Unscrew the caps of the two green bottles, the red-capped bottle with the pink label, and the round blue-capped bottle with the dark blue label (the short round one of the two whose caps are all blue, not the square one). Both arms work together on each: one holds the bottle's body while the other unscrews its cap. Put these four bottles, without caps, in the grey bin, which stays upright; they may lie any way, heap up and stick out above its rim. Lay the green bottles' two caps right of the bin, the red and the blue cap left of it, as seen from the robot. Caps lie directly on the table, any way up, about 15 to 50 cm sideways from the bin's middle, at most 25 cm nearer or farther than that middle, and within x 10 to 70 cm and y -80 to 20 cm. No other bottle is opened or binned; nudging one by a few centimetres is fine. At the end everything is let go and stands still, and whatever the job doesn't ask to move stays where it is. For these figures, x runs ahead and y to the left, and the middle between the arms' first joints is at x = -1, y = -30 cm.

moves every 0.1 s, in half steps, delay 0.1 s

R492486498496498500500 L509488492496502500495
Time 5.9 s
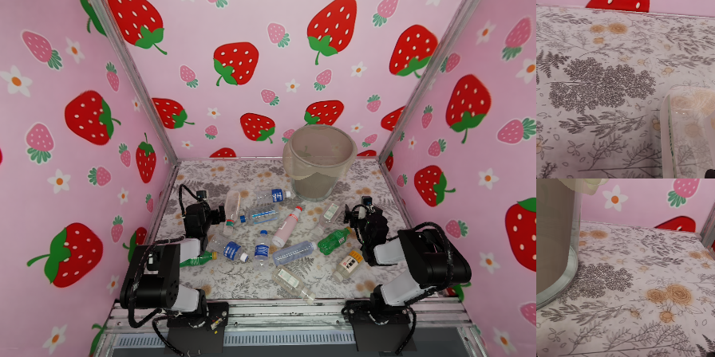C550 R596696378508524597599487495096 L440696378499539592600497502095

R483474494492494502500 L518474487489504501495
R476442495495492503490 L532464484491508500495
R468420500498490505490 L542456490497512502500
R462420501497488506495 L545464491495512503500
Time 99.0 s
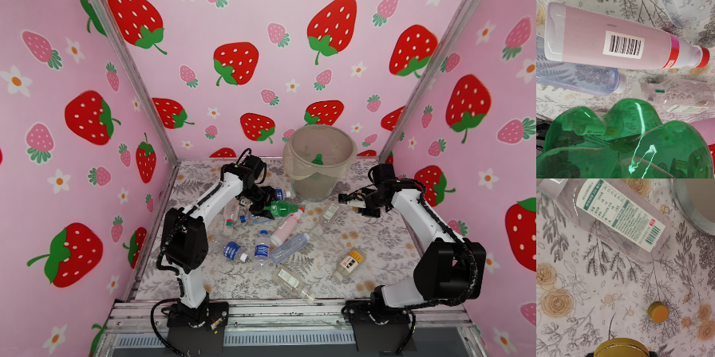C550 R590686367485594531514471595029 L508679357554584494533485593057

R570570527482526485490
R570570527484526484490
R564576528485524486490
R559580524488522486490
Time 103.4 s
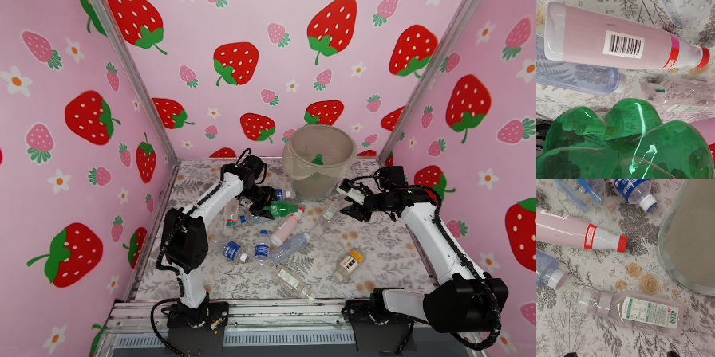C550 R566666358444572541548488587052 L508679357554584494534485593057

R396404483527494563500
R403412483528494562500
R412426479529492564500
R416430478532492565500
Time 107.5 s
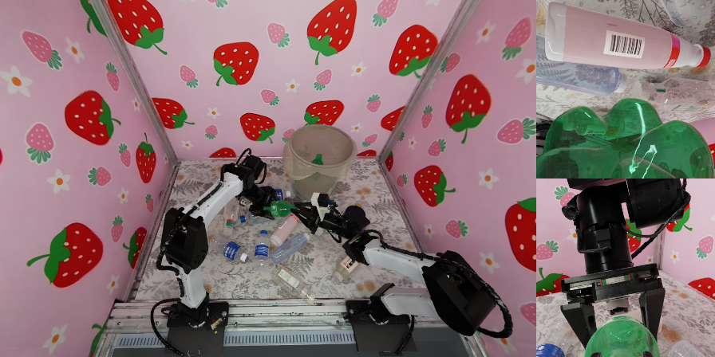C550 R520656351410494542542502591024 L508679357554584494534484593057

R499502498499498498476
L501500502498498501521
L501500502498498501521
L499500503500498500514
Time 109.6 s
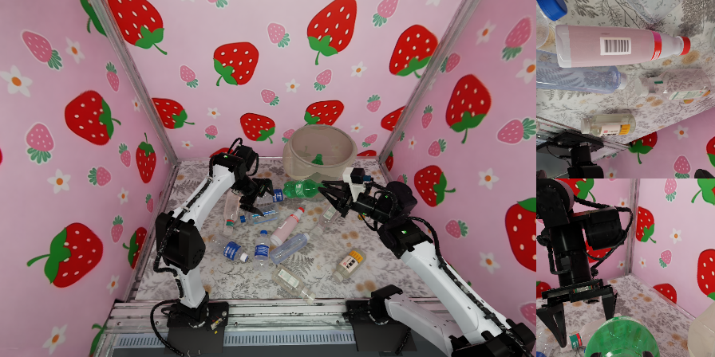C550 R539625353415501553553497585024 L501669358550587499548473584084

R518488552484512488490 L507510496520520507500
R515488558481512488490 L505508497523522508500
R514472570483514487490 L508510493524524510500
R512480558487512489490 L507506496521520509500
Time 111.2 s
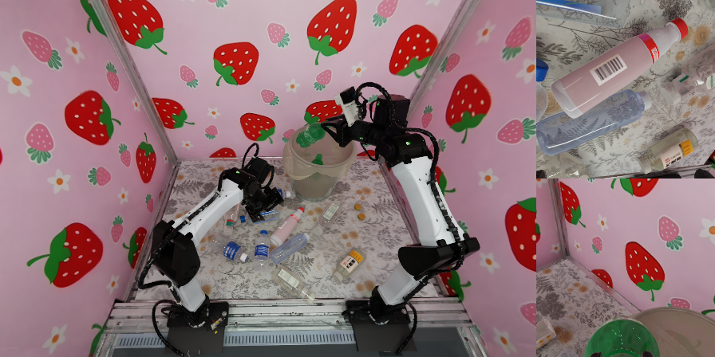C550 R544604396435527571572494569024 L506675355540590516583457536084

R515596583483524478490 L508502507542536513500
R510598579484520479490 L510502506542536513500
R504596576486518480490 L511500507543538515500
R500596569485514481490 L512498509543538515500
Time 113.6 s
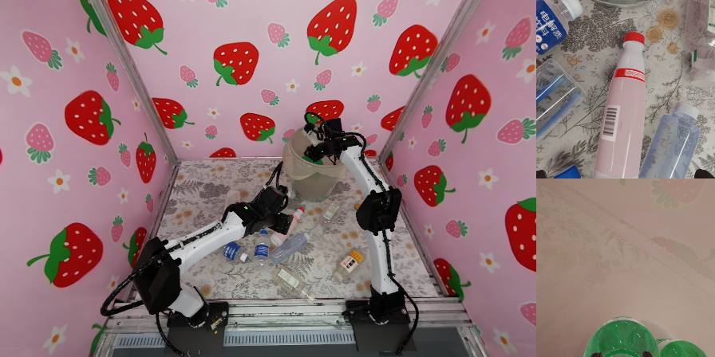C550 R543670429457570558580499560024 L513680353540576550583492446084

R501562506488502495490
R501562506488500495490
R501566506488500495490
R501558506488502495490
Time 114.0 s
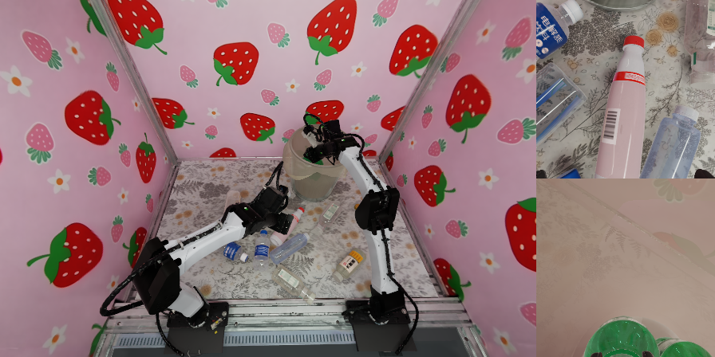C550 R543673430458571556580500560024 L513680353541576551583493445084

R502546503491502496525
R502542503491502496525
R503540501491502496521
R503540501491502496500
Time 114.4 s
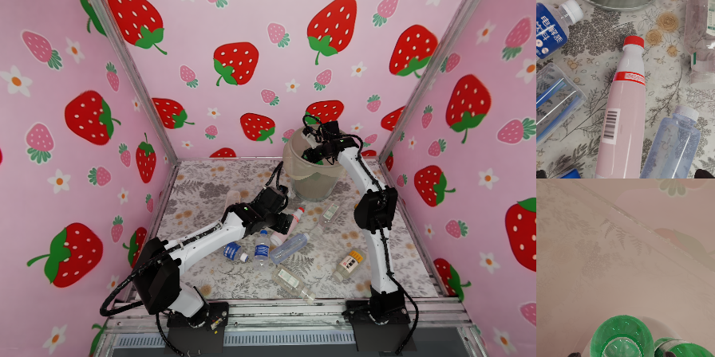C550 R543674430458572556580500560048 L513680353541576551583493445084

R503542501491502496500
R503540501491500496500
R502528499494500497500
R502510499
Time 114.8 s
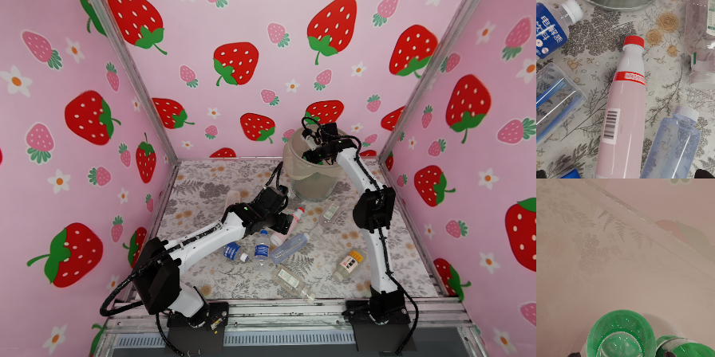C550 R543679430459574553580501560048 L513680353541576551583493445084

hold
R500492500
R498492501
R498492501
R498492501
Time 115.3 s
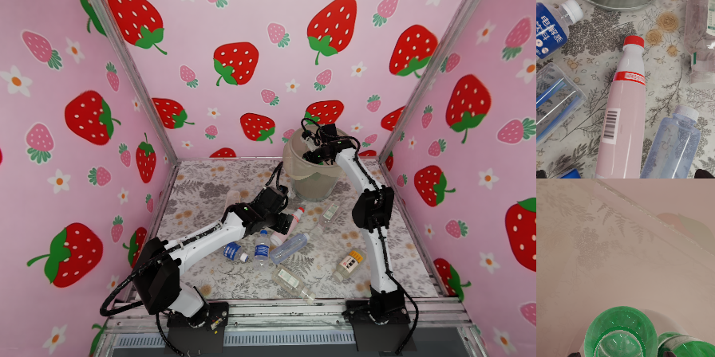C550 R543680430460575552580501560048 L513680353541576551583493445084

R500496500
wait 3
R501486497503500501500 L504512502495502507500
R502470495506500503500 L507526508491504512500
R501442490511500503500 L515550514482508524495
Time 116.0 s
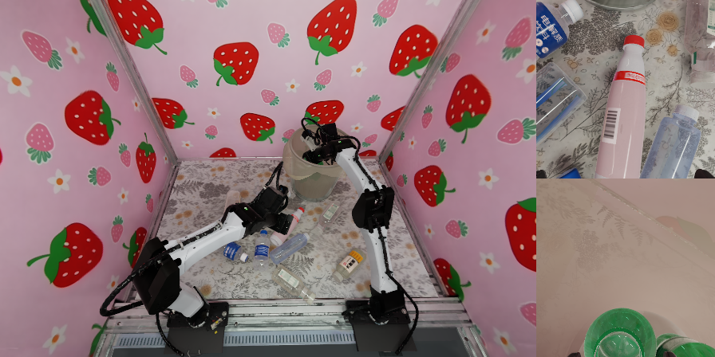C550 R543680430460575553580501560048 L513680353540576551583493445084

R504408486517500506500 L522572522475512533495
R501402490520500507500 L518560515478512526500
R502388487522500506500 L511566507475514528500
R503388485523500508500 L508568507471514530500
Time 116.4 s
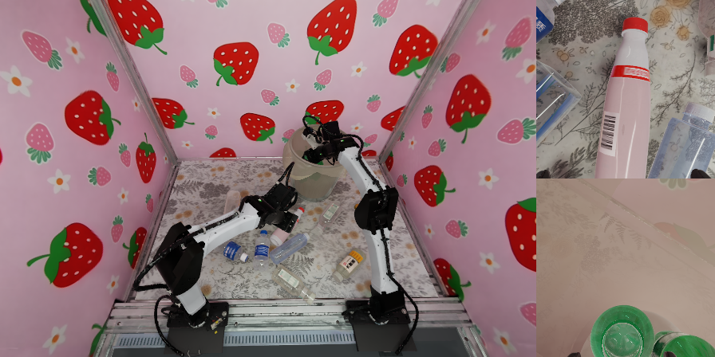C550 R544673429459572555580500560048 L516689356532585541581497442080

R502416487517500506500 L509554511477512524500
R502406483519500505500 L506562510479510523494
R503398480522500506500 L501564506480510521494
R503402480520500507500 L508556514484508516500
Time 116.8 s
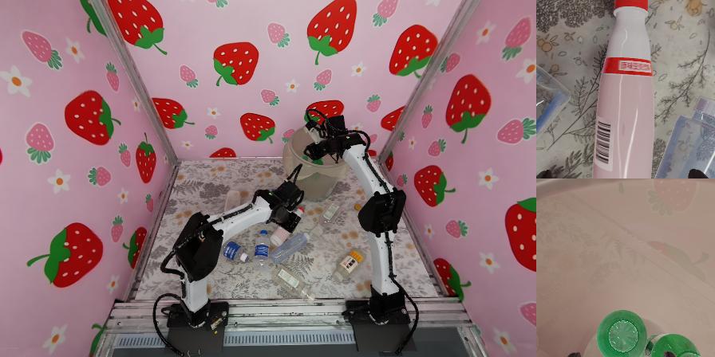C550 R544663427458568560580497560048 L519696357525592531579500438076

R505398468517500509500 L510566517487508514500
R506396458512502509500 L507570517489506513500
R502410455508502509500 L507564517492506509500
R503418441498504513500 L512570521494504506500
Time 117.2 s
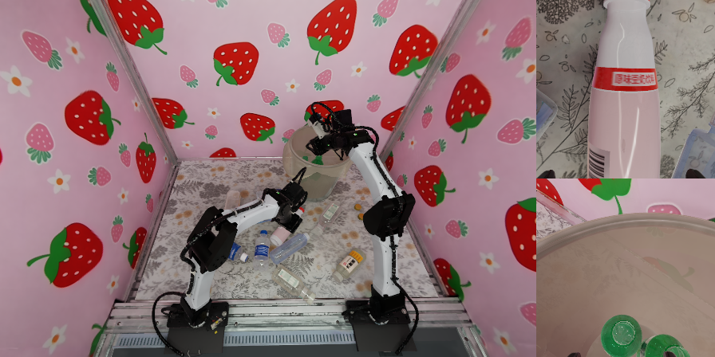C550 R545651424457563565580494559048 L521705359521594526577501436074

R502420430490504515500 L516576528
R501426421487504517500 L513576523
R499428418485504518500 L508572514497502502500
R499438413480504518500 L502550508
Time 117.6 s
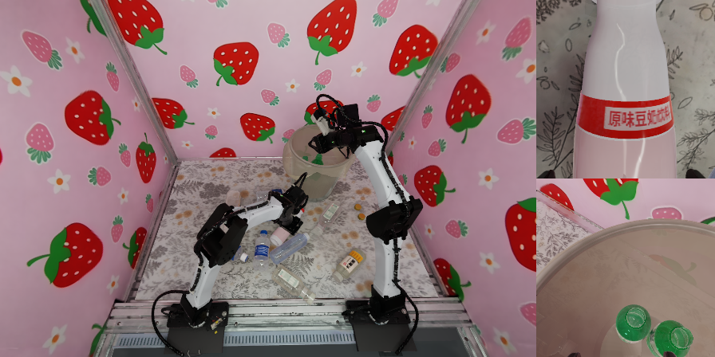C550 R545642416456563563582500558048 L522714361519595524576501435074

R497446414480504518500 L498536504
R497454414479506516500 L497530502496500505471
R498460411479506516500 L493530499494500506471
R497462410479506516500 L492524498494500506485
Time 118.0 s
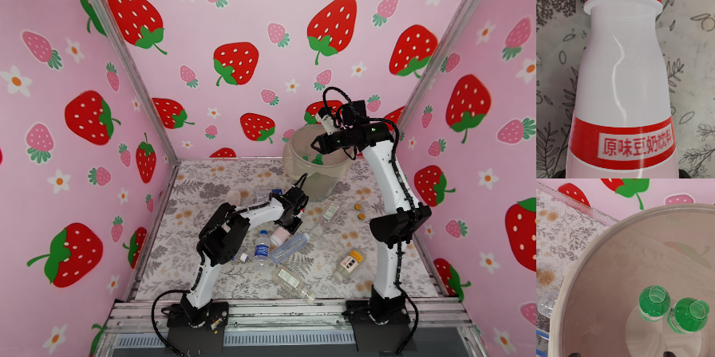C550 R545636406453566559583509555048 L523716362521595525576501435057

R496470412479506516500 L493514499494500506493
R497474414479506516500 L492514498494500506493
R496478415481506515500 L492514498494500506493
R496480415481506515500 L487496493492500509490
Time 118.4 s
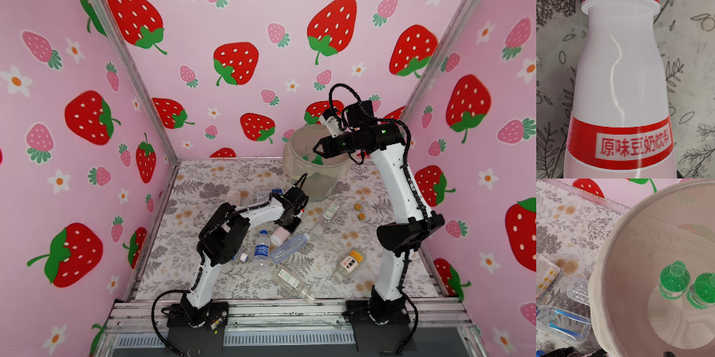C550 R545632393451568554584519551048 L523716362521595525576501435053

R496478415483506514500 L481474488490500510490
R496480424486504515500 L479446484490500510490
R496484431485504513500 L478426482490500510504
R496488440486504512500 L476410482492500509500
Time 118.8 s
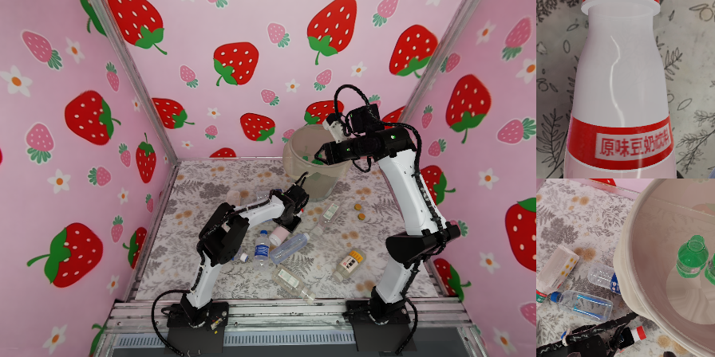C550 R545629382449570551584526548048 L522712361517596521576501435052

R494490444486504512500 L485394490498502504490
R493492442486504512500 L491386496503502498490
R494488441488504511500 L497384502506502494504
R494488453492502509500 L494412501504502495500
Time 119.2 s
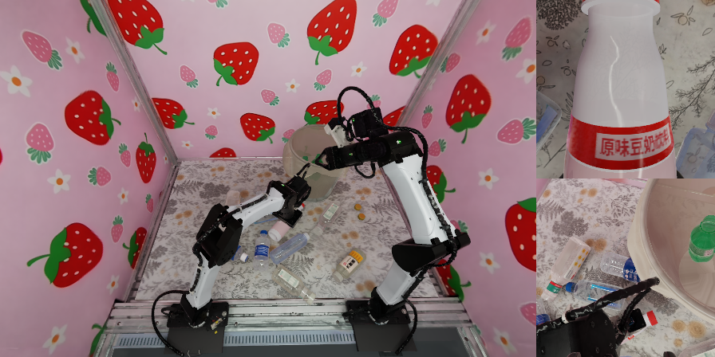C550 R544629376448571548584531545048 L522700361517596521575501434052

R492488449490502510500 L474420491508512493490
R488492442486502512500 L452424481510524490490
R488496447485502511500 L451434479510524490504
R483494438484502512505 L453444483518530483500
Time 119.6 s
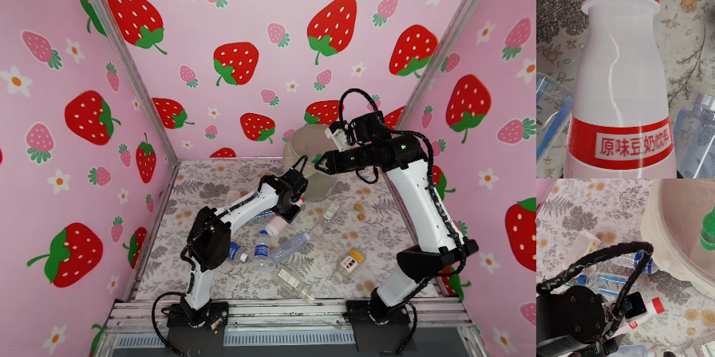C550 R542628368446571545583535543048 L516688359523594524571501430052

R481494435485502513505 L459462484522536478490
R472500426480500514500 L455472482526542476490
R468500426478500515500 L460458490532544471504
R462500432477502516500 L474440499538544465500
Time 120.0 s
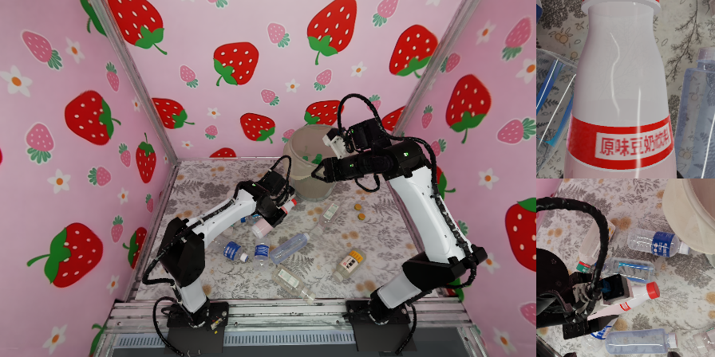C550 R538628360443572540581541542052 L507686355532591526562500421052

R460506438477502516500 L481432499541544463490
R456510442474502515500 L487430498541544463490
R452508447477502516500 L486432496541544463504
R447506454477502516500 L487438493542546465500
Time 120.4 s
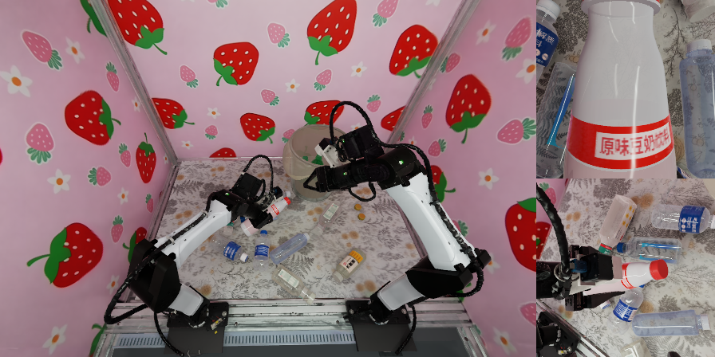C550 R531630351439573532579549538052 L500678354551580533548505412052

R444508458478502515500 L488442491542546465490
R443508468479504516500 L490448487542548465490
R441514473477506516500 L491450484542548465504
R445518483478510515500 L493456483541546467500
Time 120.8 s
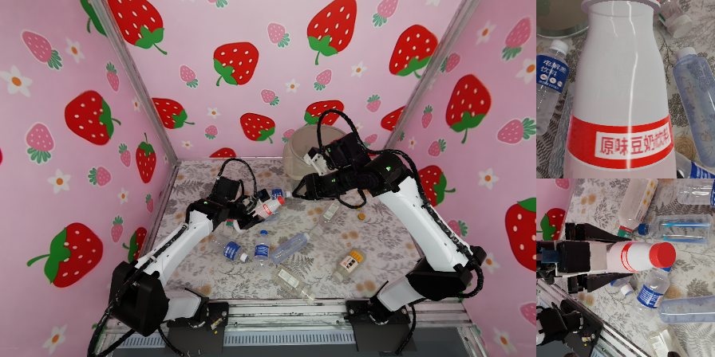C550 R522633344436574523576556533052 L494673353567565535534514407052

R448518490480512514500 L497460483540542468490
R453522499481514511500 L503462485535538473490
R467514503486512508500 L509466488528530480504
R473514509488512507500 L508468491524526482500
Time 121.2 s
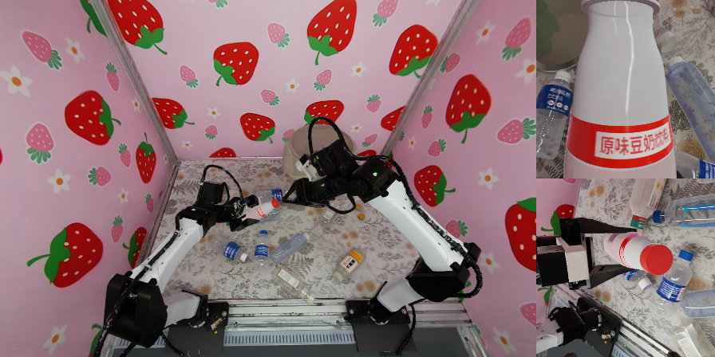C550 R516636341434573519575562525052 L491671351579552532523524406052

R476516511490512506500 L506472490522522483490
R476520511490510506500 L500478488520518482490
R476520511490510503500 L500478488519518485504
R478520510490510503500 L502476487519518485500
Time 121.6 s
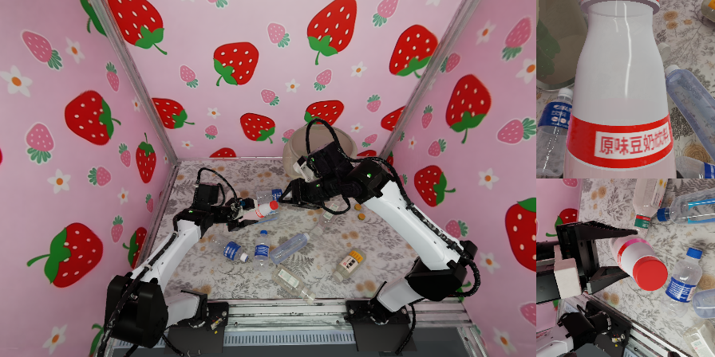C550 R513638341433572518574564518052 L491670350585544529517530406052

R477520508491510505500 L501474490519518485490
R482518508493510504500 L501478490517516486490
R484514509495508503500 L504480491512512489504
R489506509498506504500 L507480492510510490500
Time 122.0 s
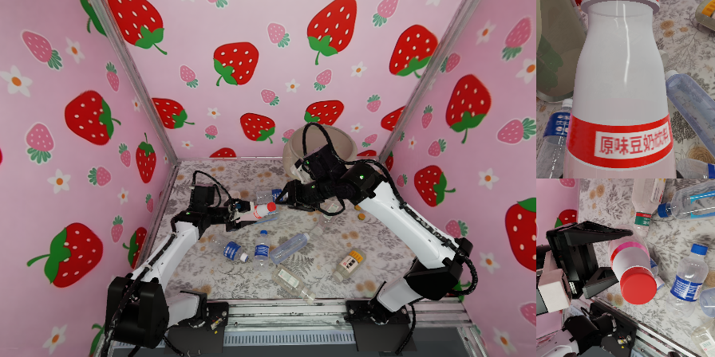C550 R511640341433572517574566514052 L490669349587540528514534407052

R492506509 L507482492507508492490
R493506508 L505482493508508493490
R495508507 L503484494506506494504
R497508506 L504486495504504495500
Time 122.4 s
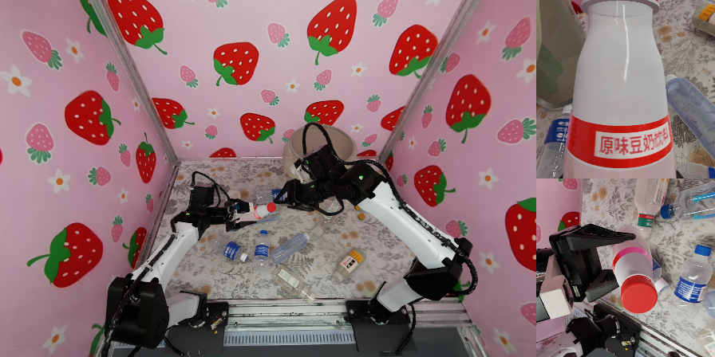C550 R510639341432571518574567513052 L490668349589537527513536408052

R497508506 L503490498
R498504504 L502496499501502497490
hold
L500500500500500500504
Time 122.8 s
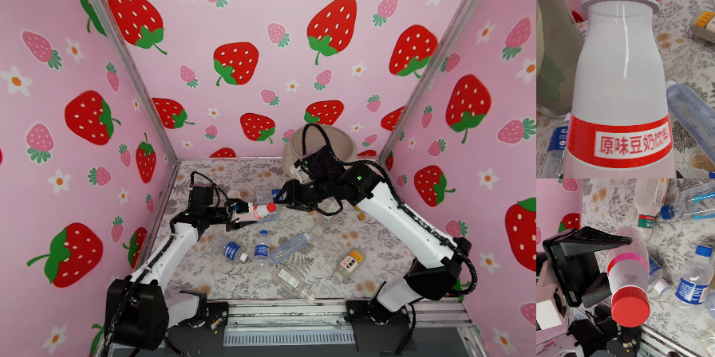C550 R509640342432571518573567511052 L491666348590535526512538408052

hold
hold
R494510501 L498502501498500501490
R486518503
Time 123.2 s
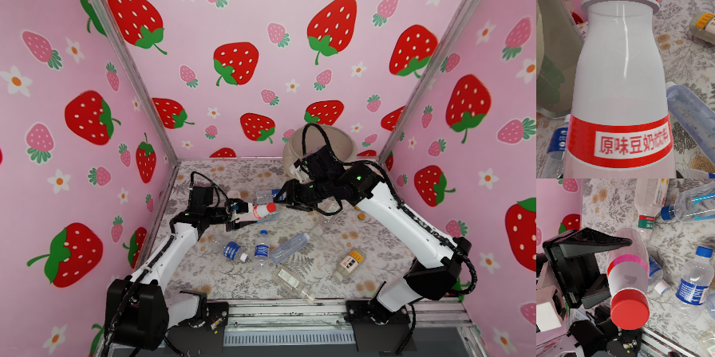C550 R509640342432571518573567511052 L491666348590535526512538408052

R473532506 L498502501498500501504
R461540508
R458540510 L500502500498500501490
R459532512
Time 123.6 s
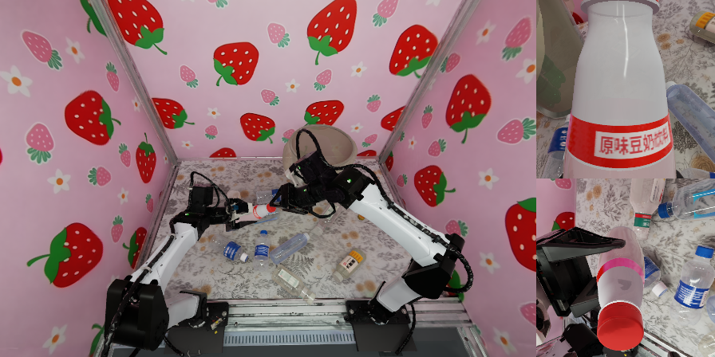C550 R505648342434573516575566511052 L491666348590535526512538408052

R467518512 L500502500498500501504
R480502509
R490494506
R495492503 L499500503500498500490
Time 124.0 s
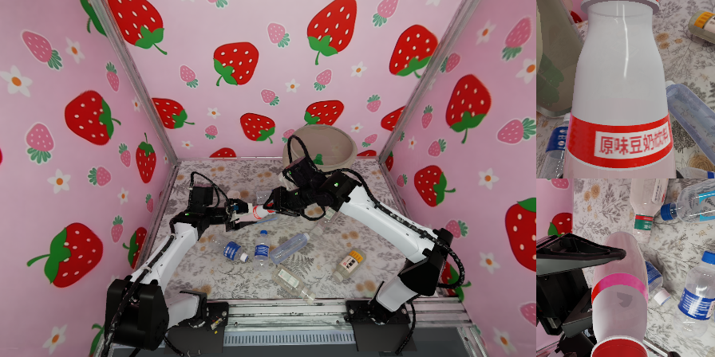C550 R501651344433572517574566511052 L490667348590535525511537408052

R498494501
R499496498 L499498503500500500504
hold
hold
